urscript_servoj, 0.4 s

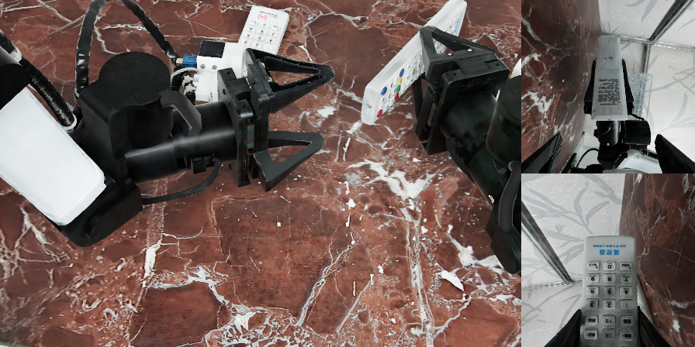R joints 29 107 31 68 0 95, 394 -80 110, 86 49 -16, -18 -1 -98, 49. L joints -32 101 22 74 27 -96, 292 21 127, 49 -87 -9, 18 0 98, 88. Camera -107 -4 700, 49 10 -87, 19 -98 0
servoj([0.5064, 1.8747, 0.5399, 1.1818, 0.0017, 1.6519]) # right
rq_move(119) # right
servoj([-0.5611, 1.7692, 0.3880, 1.2969, 0.4735, -1.6733]) # left
rq_move(12) # left

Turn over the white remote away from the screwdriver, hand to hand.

servoj([0.5075, 1.8688, 0.5386, 1.1808, -0.0030, 1.6496]) # right
rq_move(234) # right
rq_move(14) # left
